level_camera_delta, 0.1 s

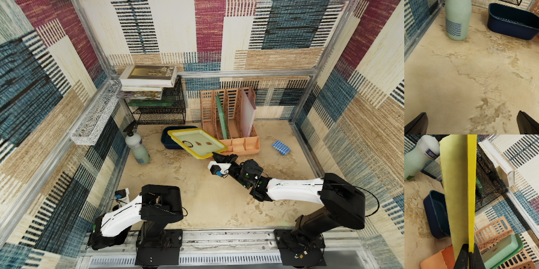R 37 629 440, -71 -3 71, 44 -80 40, 4. L -315 764 290, 0 48 88, 98 -19 10, 92. Camera 882, -2 75 67, 100 3 0

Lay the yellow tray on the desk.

R503525471518479484496 L500500500500500500500
